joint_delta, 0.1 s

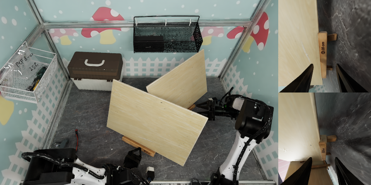R joints -24 126 82 -48 -67 8, 414 -319 69, 35 85 -39, -33 -28 -90, 57. L joints -86 82 15 27 -51 59, 152 48 65, 81 -40 -43, -37 22 -90, 57. Camera -122 44 880, 64 0 -77, 0 -100 0

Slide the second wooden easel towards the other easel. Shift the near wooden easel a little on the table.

R503503501497497497499 L496502514507506505499
